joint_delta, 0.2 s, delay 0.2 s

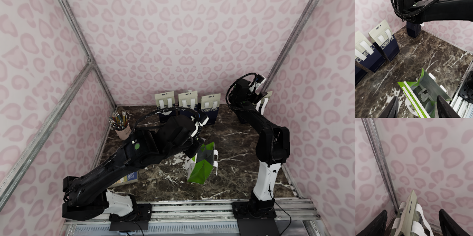R joints 7 117 100 17 76 6, 530 -400 337, 38 -92 -2, -92 -38 -8, 68. L joints -66 79 105 -61 -15 -9, 189 -7 405, 54 -61 -58, -75 -66 0, 50. Camera -103 70 877, 63 0 -77, -2 -100 -1

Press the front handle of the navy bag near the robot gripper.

R500500500500500500501 L554541589387618580501
